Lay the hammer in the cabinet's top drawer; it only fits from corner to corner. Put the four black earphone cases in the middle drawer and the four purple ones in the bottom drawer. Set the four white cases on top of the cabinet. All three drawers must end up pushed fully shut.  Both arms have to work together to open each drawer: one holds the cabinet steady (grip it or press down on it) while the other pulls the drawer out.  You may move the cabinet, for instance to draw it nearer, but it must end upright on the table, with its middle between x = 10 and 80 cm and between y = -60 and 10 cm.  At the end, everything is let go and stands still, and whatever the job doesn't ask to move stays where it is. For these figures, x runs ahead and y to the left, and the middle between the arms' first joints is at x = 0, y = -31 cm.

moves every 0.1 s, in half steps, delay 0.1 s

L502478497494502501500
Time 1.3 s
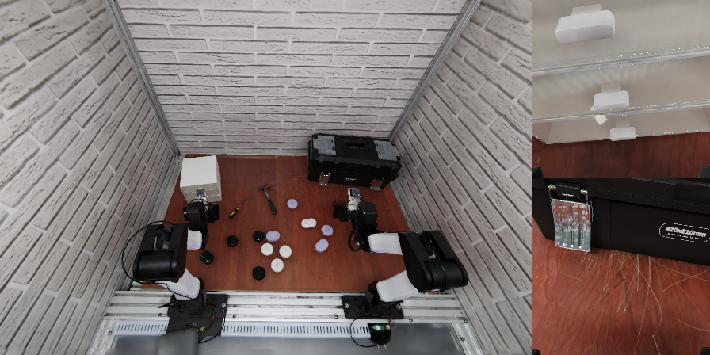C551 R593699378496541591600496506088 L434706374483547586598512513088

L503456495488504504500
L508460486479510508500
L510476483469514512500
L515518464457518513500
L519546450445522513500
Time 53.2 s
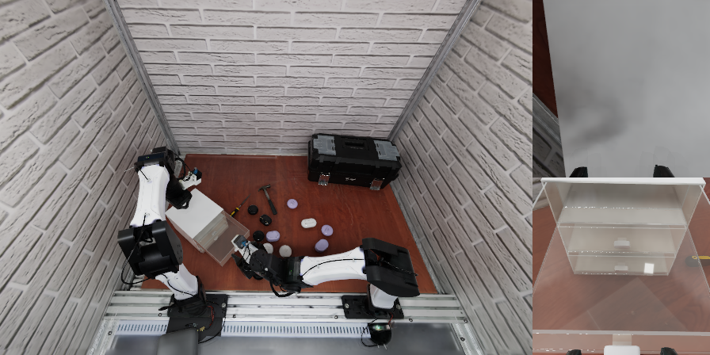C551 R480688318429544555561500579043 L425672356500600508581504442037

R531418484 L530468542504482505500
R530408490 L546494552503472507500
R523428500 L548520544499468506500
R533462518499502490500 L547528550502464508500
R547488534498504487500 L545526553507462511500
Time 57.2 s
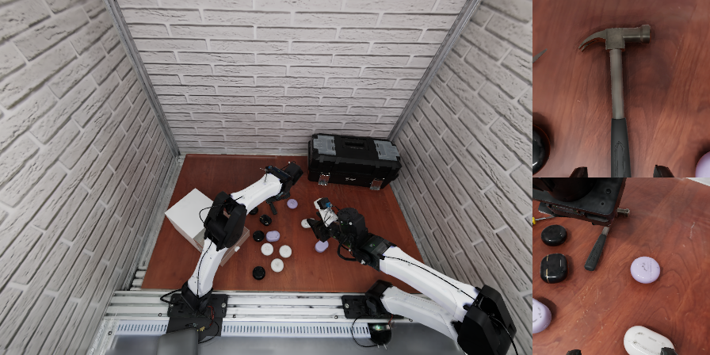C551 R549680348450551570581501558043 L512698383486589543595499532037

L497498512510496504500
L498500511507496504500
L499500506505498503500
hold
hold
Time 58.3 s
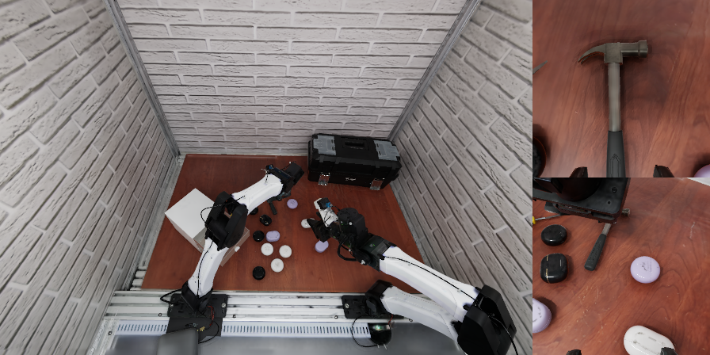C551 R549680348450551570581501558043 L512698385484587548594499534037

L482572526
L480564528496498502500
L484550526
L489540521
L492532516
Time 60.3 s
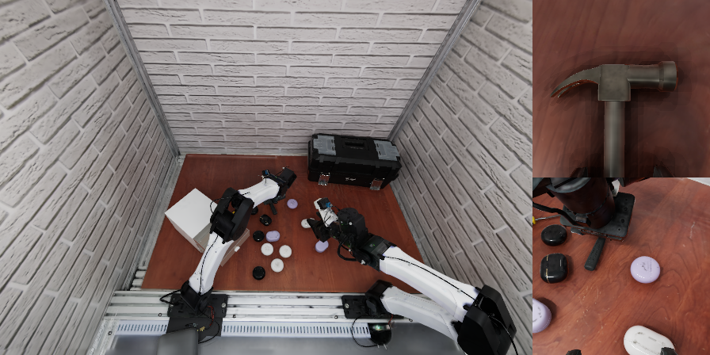C551 R549680348450551570581501558043 L508715393482586547593499536037

L500502496
L502502497
hold
hold
hold
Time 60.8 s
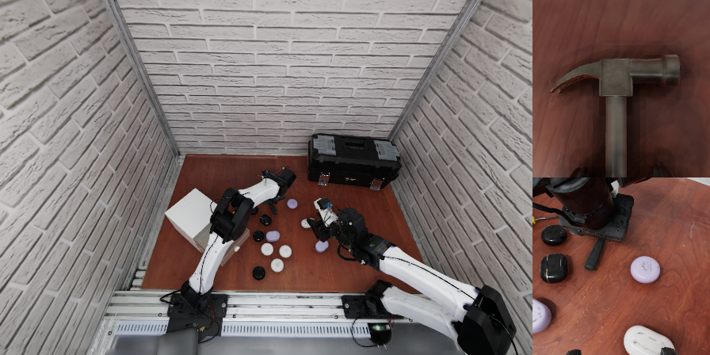C551 R549680348450551570581501558043 L508716393482587546593500536037

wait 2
L499498502501500498464
L499498502501500498464
L500498500501500498486
L503500499501500498491
L502500501501500498491
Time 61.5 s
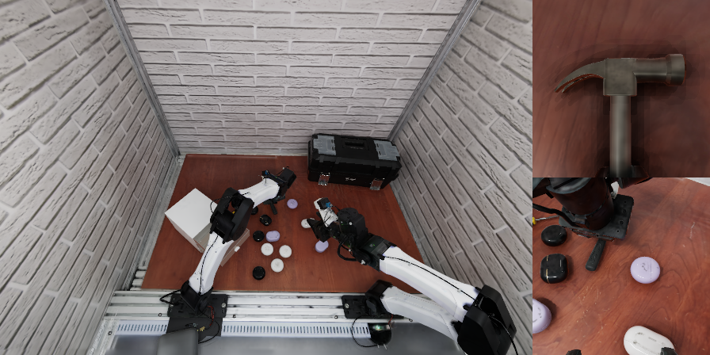C551 R549680348450551570581501558043 L508716393482587546593500536011

L502500501501500498490
L503470499
L502440497
L502428497
L494404487500500496490
L486386477
L479366469506500494490
L473358460509500494490
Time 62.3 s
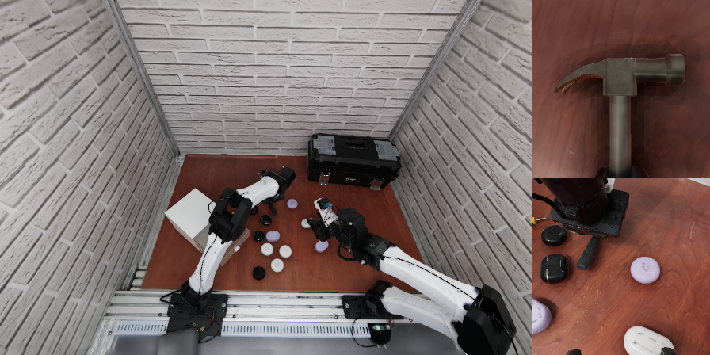C551 R549680348450551570581501558043 L506711389482589541594503535011

L465368450508500495490
L461386441
L471418459
R474500493500496500500 L472424457503500499490
R447500486500492500500 L471422452
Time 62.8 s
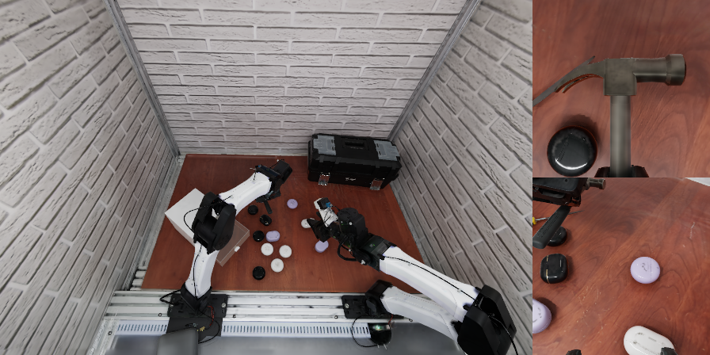C551 R549680348450551570581501558043 L501695381484589542594501535011

R427502481500490500500 L463414437503502499490
R447498491 L473416453507500497490
R445484494503500502500 L472416454508500495490
R435476491506500506500 L470426449507500497490
R417476482506496506500 L460430435504500498490
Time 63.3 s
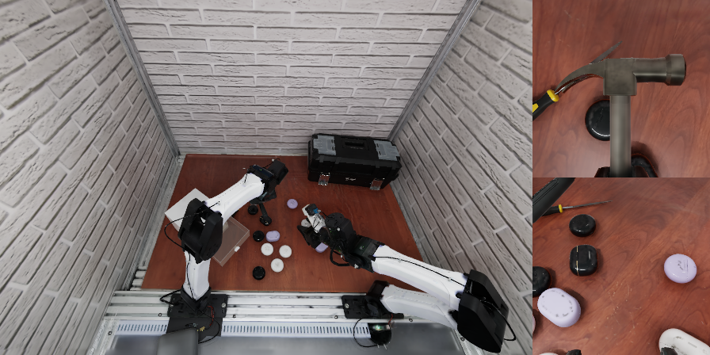C551 R538683342445553564576500565043 L495686372484590540594501534011

R437480487506498506500 L467434447
R441482485506500506500 L467432447505500496490
R436480477507500507500 L465438443
R422482466506498506500 L456442431502500497490
R438482478506500506500 L463446442
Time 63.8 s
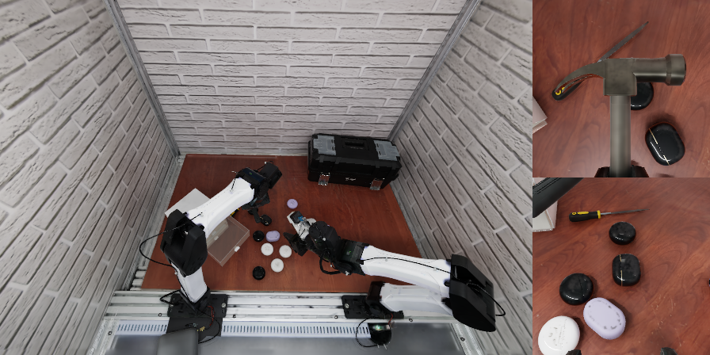C551 R525684335440552561571500571043 L489679361485591539595501533011

R444482477505502508500 L462446444
R443484470506502509500 L460452440504500498490
R431486455506498509500 L452456428
R444486468505500508500 L461458441
R447484467505502508500 L460460440504500498490
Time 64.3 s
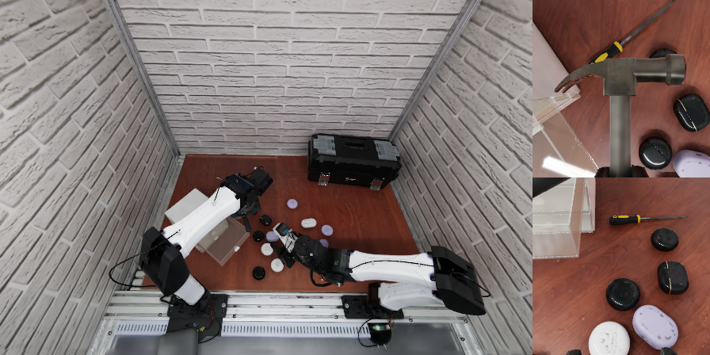C551 R513685325436550558566499575043 L481673350487592537595501532011

R447482460505502510500 L456468438
R441486447505498510500 L450472429501500498490
R452488459505500508500 L458470442
R461488469505502508500 L463472449
R466486472504504509500 L468480457503500499490
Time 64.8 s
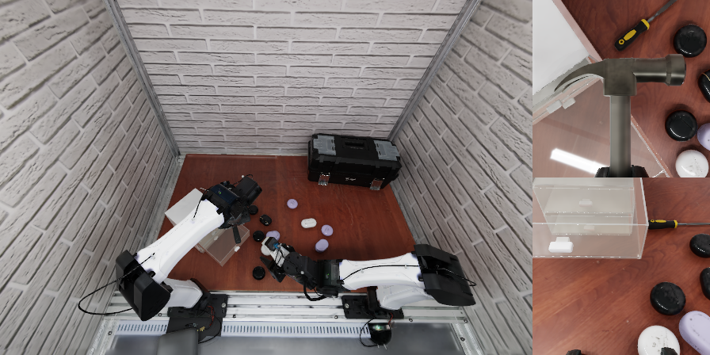C551 R504686315431548555562499578043 L474670338488592537595500531011

R467488470502502508500 L470486458
R472490473503502507500 L474484463
R474488482503504507500 L477484469503500499490
R476488485501504506500 L481484474
R480488487501504506500 L483484478
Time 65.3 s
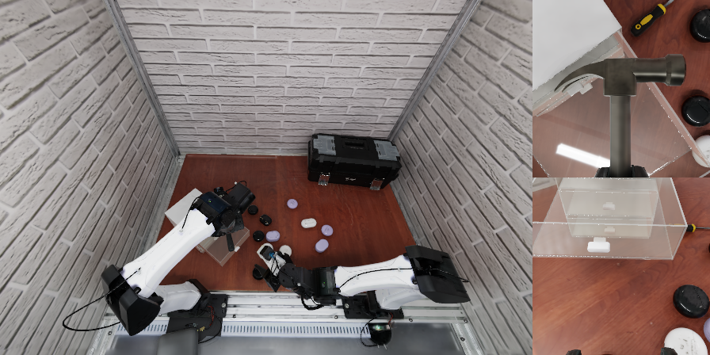C551 R500686308429545554560500580043 L470670332488593536595500531011

R481490488501504506500 L482484480
R482492487 L482484480
R481494486 L482484480
R482492491 L486484484
R485490498 L488484488
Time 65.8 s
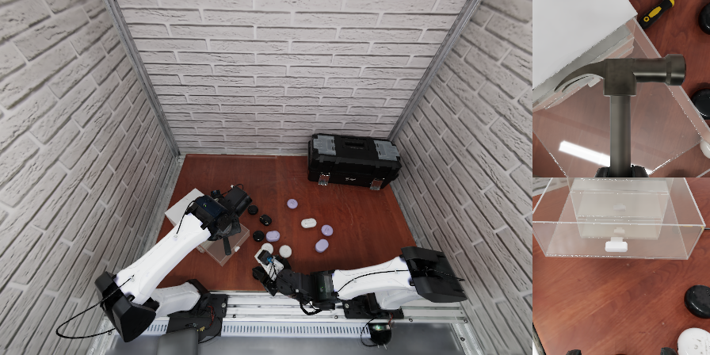C551 R498686305428545554560500580043 L468670329488593535595501531011

R488490500 L493486493
R490492501 L493486493
R490492501 L494486494
R493494500 L493484496
R497498501 L492484498
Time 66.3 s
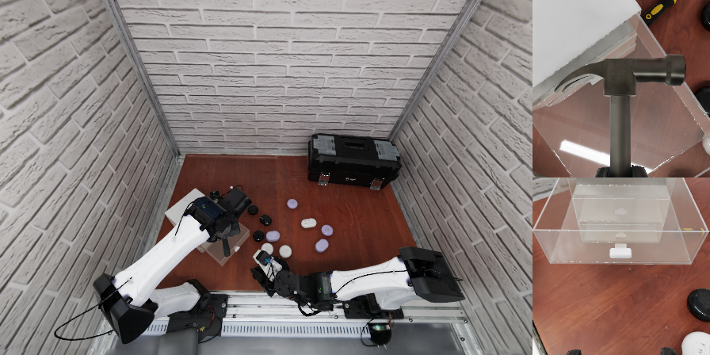C551 R497685305429543555561501579043 L467670328488593535595500530011

L494488499
L496492502
L499492506
L499492506
L500494504
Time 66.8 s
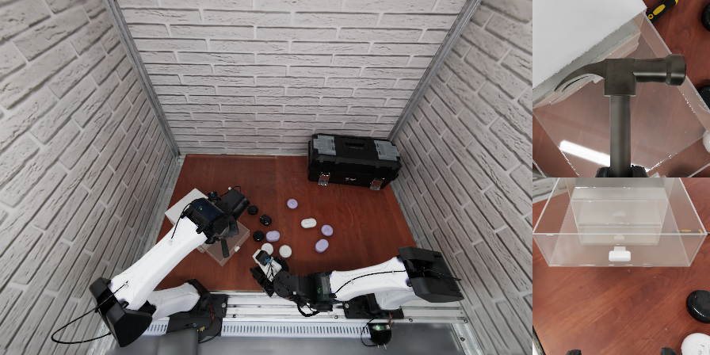C551 R497684305429543556562501578043 L467669327488593536595500531011

L501494506
L501496503
L501496503
hold
hold
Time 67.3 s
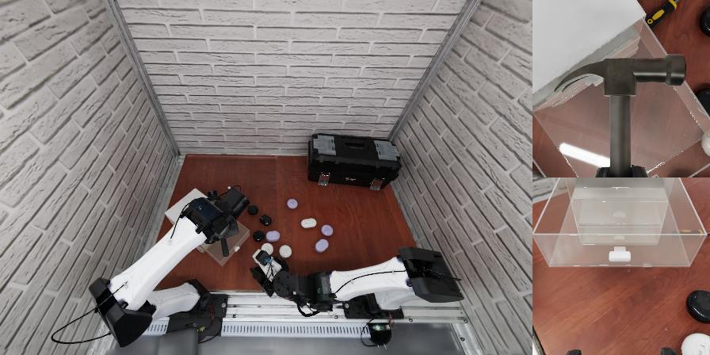C551 R497684305429543556562501578043 L466668327488592537595500531011

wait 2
L502520497488502497490
L501540494476504493490
L501556494467504489490
L506568494462506489490
L511576493470508488490
L516580493479508489490
L513562494487508490490
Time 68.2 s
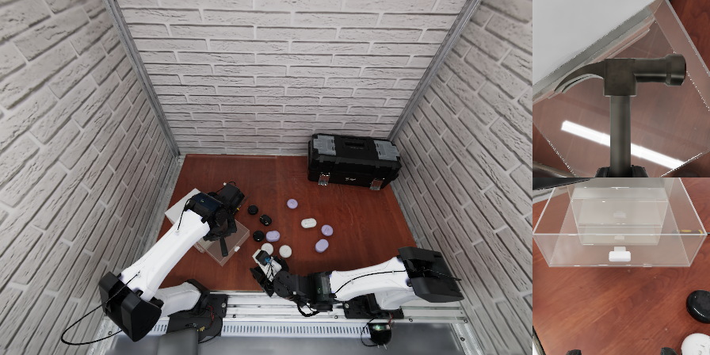C551 R497684305429543556562501578043 L465676328491597523595501533011

L511540502493506493490
L497522517497504493490
L480518528496502495490
L467520534496504495490
L470520533495506497490
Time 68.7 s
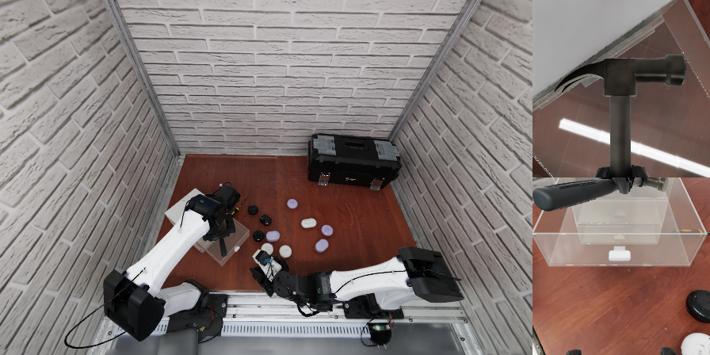C551 R497684305429543556562501578043 L462681331492597521594500533011

L483516524496510495490
L496516514502510497490
L505516508508510498490
L508518502514506499490
L507520497520504503490
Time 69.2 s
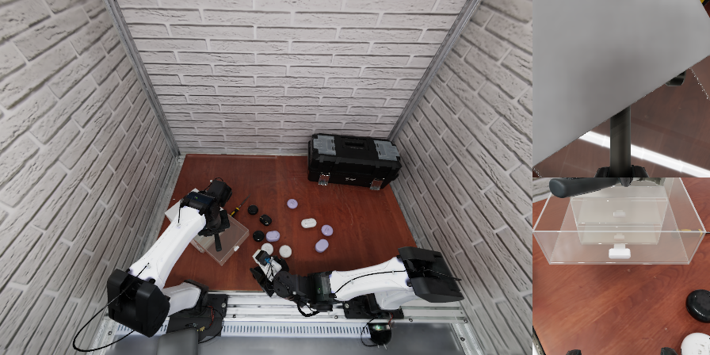C551 R497685305429543556562501578043 L458683335492597522595500532011

L507520497521504504490
L504520500523500505490
L504522505523498505490
L504522505523496505490
L504522505521496504490
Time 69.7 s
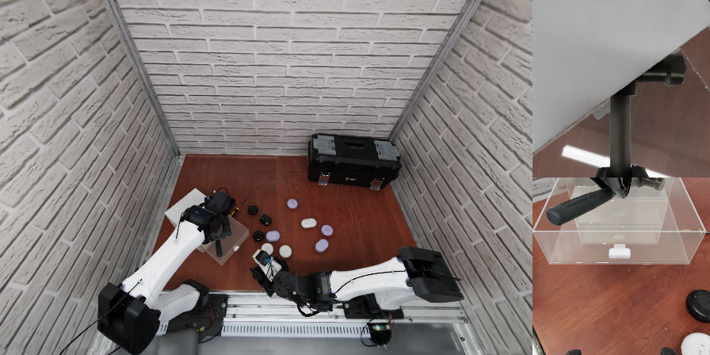C551 R497685305429543556562501578043 L459686333489593534596501528011

L503522507520496503490
L503522507516496501490
L503520507514496499490
L503516507510496499490
L503510507508498498490
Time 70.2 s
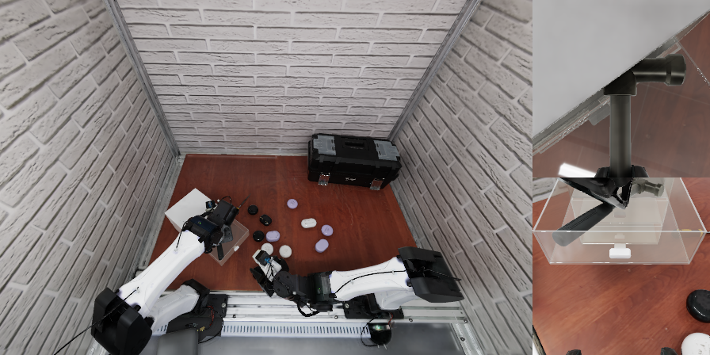C551 R497685305429543556562501579043 L459689332487590542596501529011

L501508506
L501510503
L502510501
L502510501
L502504504
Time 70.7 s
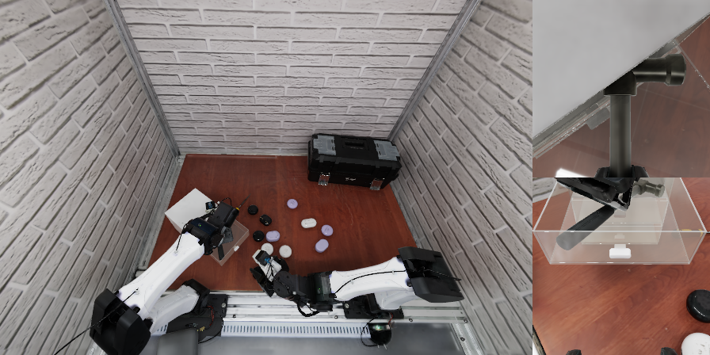C551 R497685305429543556562501579043 L459690333487589544596500530011

hold
hold
hold
hold
hold
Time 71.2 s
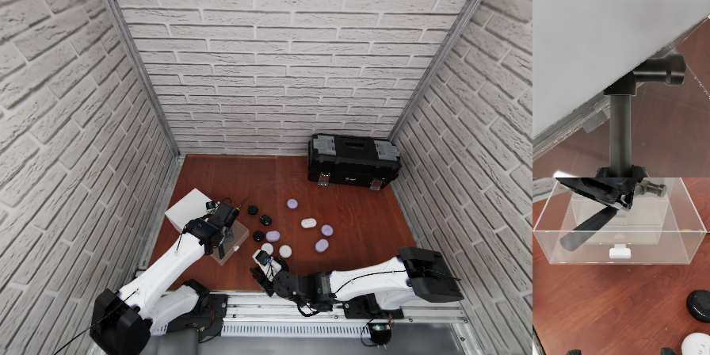C551 R497685305429543556562501579043 L460690333487588545596499530011

L499502497497500501516
L499502497497500501516
L499500497497500501513
hold
hold
hold
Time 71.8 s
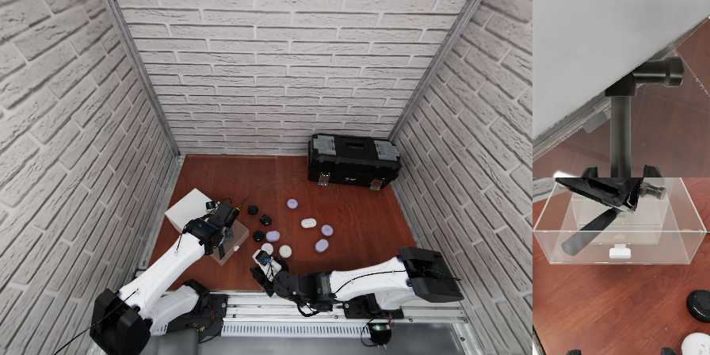C551 R497685305429543556562501579043 L460690333487588545595499530025

L499472497
L499442497
L500426500
L493430503491512506500
L481446500482522517500
L475468503474534524500
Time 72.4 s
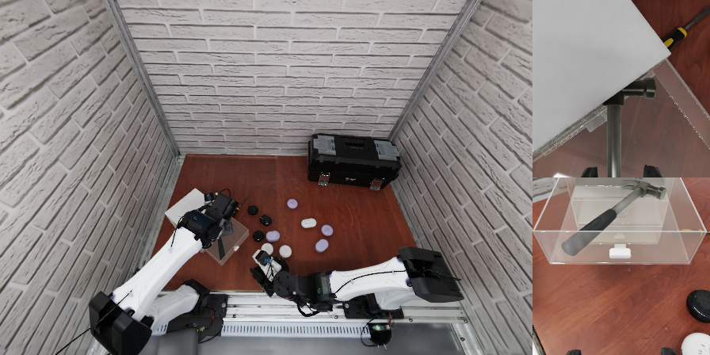C551 R497685305429543556562501579043 L460678335487588547596499528025

L474484505471544524500
L475494506469550523500
L477496507469554521500
R475504518 L482494510472552515500
R452510536 L484494511474552512500
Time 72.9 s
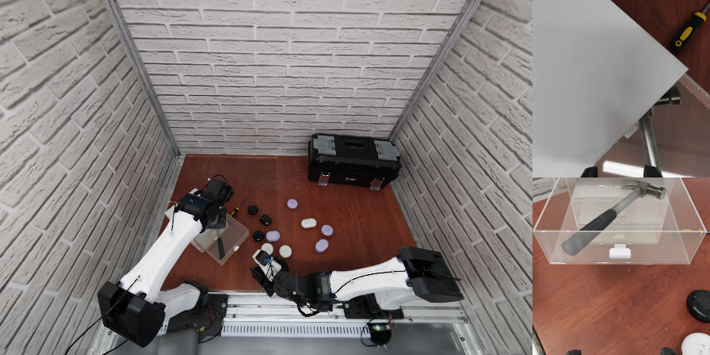C551 R497685305429543556562501579043 L454674339483591537598515509025

R442510544 L489496507479546508500
R438506556 L488496509480544506500
R434500553501498506500 L488496509480544506500
R436496547503496507500 L489496510481540505500
R437500548503496507500 L485496512479546504500
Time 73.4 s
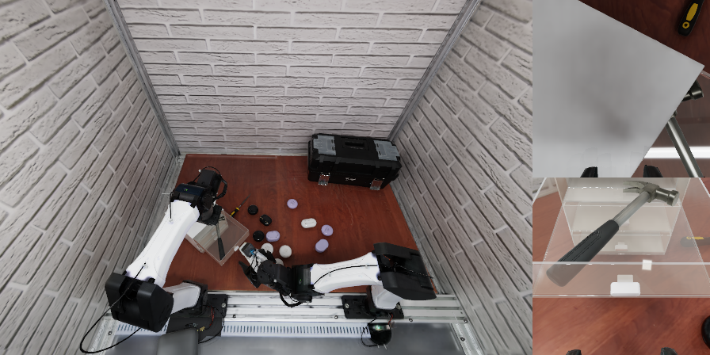C551 R485689313430546555562500578043 L449673343484595528596522482025

R436502550501496506500 L480494513477550502500
R429500558 L477494514479552504500
R426498560 L481496512480552502500
R433498555 L486498508481548500500
R433502555 L485498509482546498500
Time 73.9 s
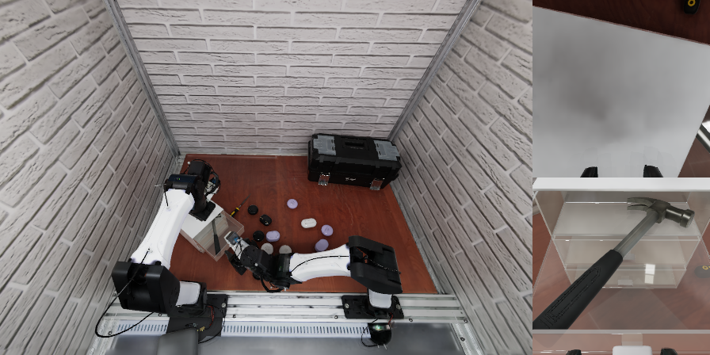C551 R473690321429545555562501579043 L444672347485596522588523459025

R435506556 L481498512483548497500
R445510551 L485498509484542495500
R447512552 L480498509484548495500
R447514552 L477498511483554494500
R453514546 L467500512482558491500
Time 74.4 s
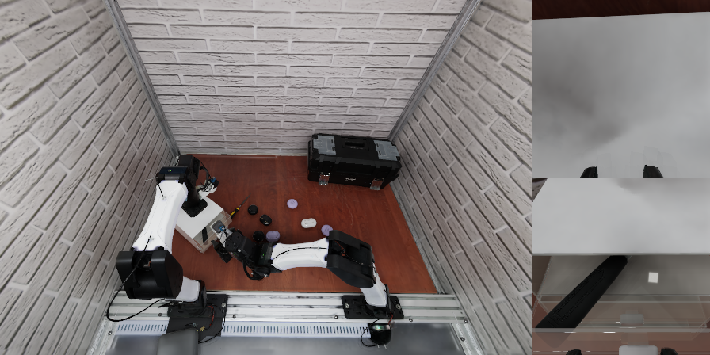C551 R458690332428542555561502579043 L437672350488598515574519436025

R467516538 L465500511482560491500
R482516529501500494500 L466506510484564488500
R484516526 L468508506487564487500
R492516521 L481526505490554487500
R498514518 L493542503491542488500
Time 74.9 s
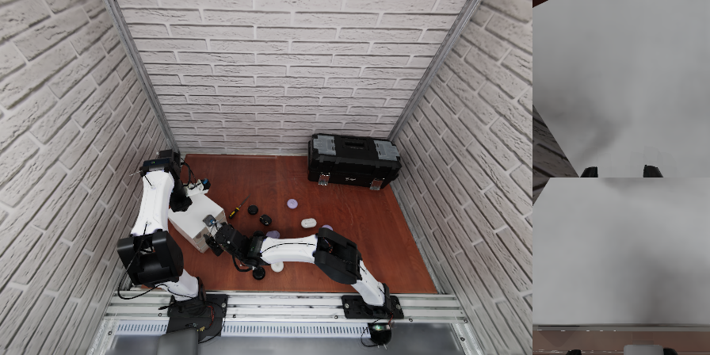C551 R450690337428542555561502579043 L426672354493599509552512416025

R514524508 L508544502496530488500
R521532501 L513544501497518489500
R523534500 L512532503499510490500
R518534504 L511522505501506491500
R509520512 L512518503501506491500
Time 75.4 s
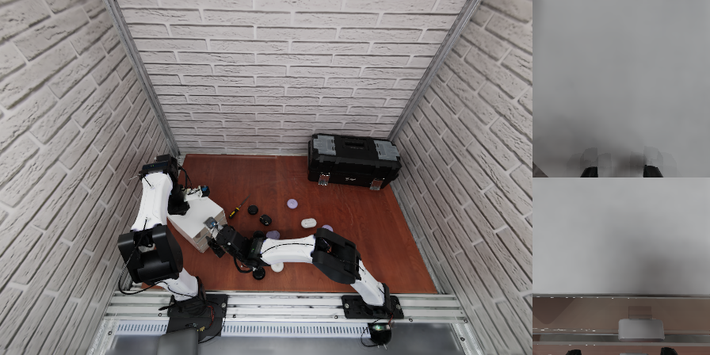C551 R452695336429545554561500579043 L425678353495600506541508409025

R501514514 L512518500499504490500
R503522514 L513516498499504490500
R501530514 L513516498499504490500
R499534516 L514518497499502490500
R496532518 L514518497497502489500
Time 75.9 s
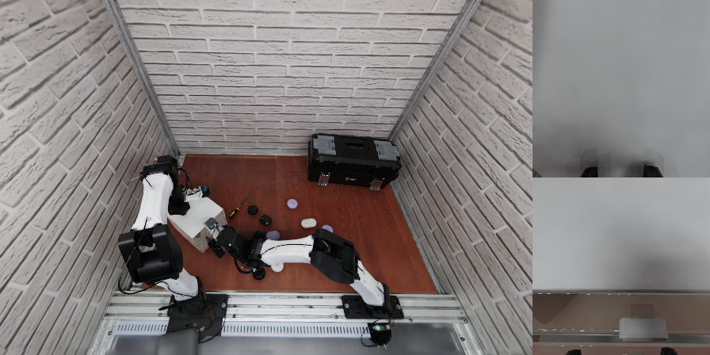C551 R452696337428544554561501579043 L425680354495600507540508409025

R496522518 L514516497499502490500
R494508517 L514516497499502490500
R496498518 L514516497499502490500
R497494517 L514516497497502489500
R497496517 L514516497497502489500
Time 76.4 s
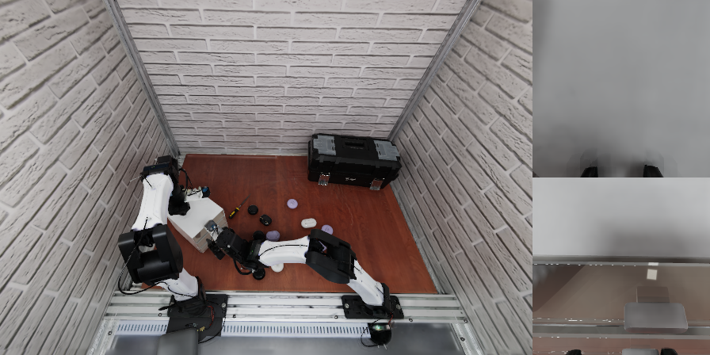C551 R451700337429545554561500580043 L425680354495600507540509409025

R498498518 L514516497497502489500
R498496518 L514516497496502491500
R499498516 L512516496496502491500
R498498511 L512516496496502491500
R498498503 L514516497496502491500
